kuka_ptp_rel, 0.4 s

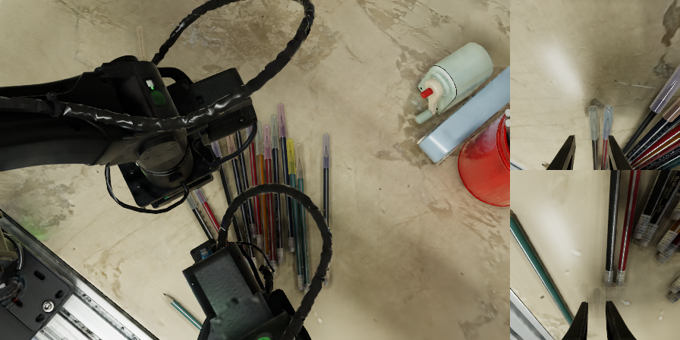R joints 67 103 63 -45 1 -1, 130 0 30, 4 8 -100, 93 -37 0, 19. L joints -27 89 51 -51 4 -93, 214 180 41, -4 -7 -100, 91 -41 -1, 29. Camera 150 14 756, 19 14 -97, 61 -79 0

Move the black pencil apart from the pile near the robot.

R: PTP_REL {A1 -0.01, A2 0.02, A3 -0.01, A4 -0.01, A5 0.00, A6 0.05}
R: GRIP(18.9)
L: PTP_REL {A1 0.13, A2 -0.20, A3 -0.14, A4 0.21, A5 0.03, A6 0.16}
L: GRIP(29.9)
